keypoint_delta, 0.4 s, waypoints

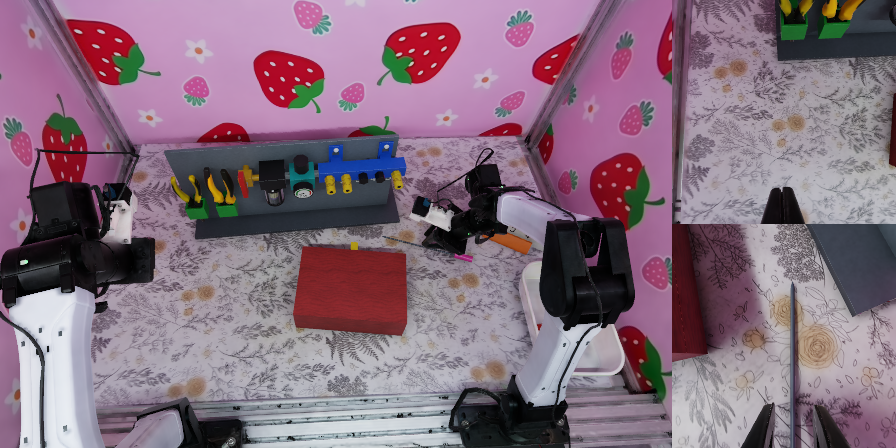R 226 826 498, -53 83 18, 31 -1 95, 27. L -321 611 325, -3 87 49, 100 0 5, 0. Camera 874, 1 84 55, 100 -1 0

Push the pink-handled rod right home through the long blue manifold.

R494518504498500494502501502 L500500500
